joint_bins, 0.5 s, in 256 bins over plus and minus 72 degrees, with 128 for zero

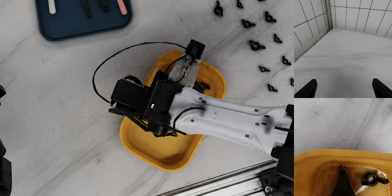R joints 50 114 69 -49 36 95, 285 -105 21, 44 -39 -81, -67 -74 0, 3. L joints -3 91 24 48 -22 -9, 395 349 99, 89 33 -32, 35 -94 3, 91. Camera 156 8 772, 14 -3 -99, -29 -96 -1

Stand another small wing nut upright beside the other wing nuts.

128 118 142 105 128 128 0 128 128 128 128 128 128 255
